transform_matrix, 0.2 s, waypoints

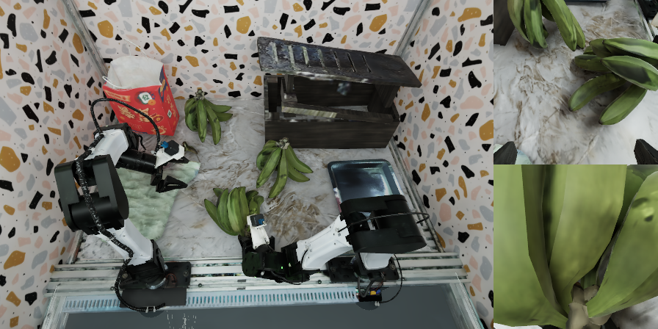R 101 41 31, 68 49 -54, 39 -87 -30, 28. L 263 222 160, 3 -85 -53, -100 -5 3, 89. Camera -179 46 851, 56 -2 -83, -3 -100 0
right matrix: 0.622 0.386 0.681 0.101 0.006 -0.872 0.489 0.041 0.783 -0.301 -0.545 0.031; gripper: 0.028
left matrix: 0.052 -0.998 0.025 0.263 -0.531 -0.049 -0.846 0.222 0.846 0.031 -0.533 0.160; gripper: 0.089

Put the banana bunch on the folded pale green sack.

right matrix: 0.631 0.382 0.675 0.100 -0.003 -0.869 0.495 0.042 0.776 -0.314 -0.547 0.031; gripper: 0.017
left matrix: 0.054 -0.998 0.024 0.263 -0.531 -0.049 -0.846 0.222 0.846 0.033 -0.533 0.160; gripper: 0.090
